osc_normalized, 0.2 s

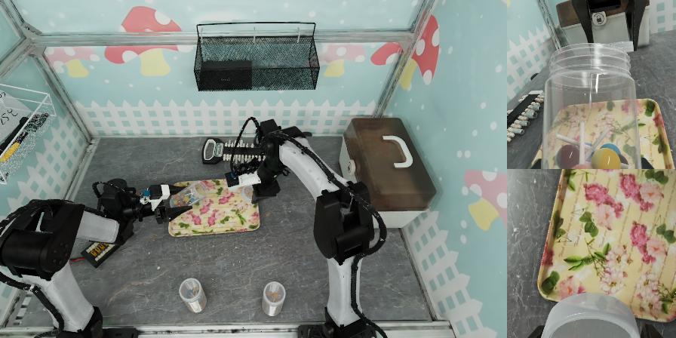R 367 -91 147, -1 41 -91, 95 29 12, 55. L 351 106 138, 30 -95 -9, -93 -26 -27, 54. Camera -123 -80 864, 63 -2 -78, -2 -100 1

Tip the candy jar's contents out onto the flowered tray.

[0.006, -0.097, -0.075, -0.080, 0.001, 0.003, 0.05, 0.026, -0.050, -0.027, 0.069, 0.040, -0.018, 0.71]
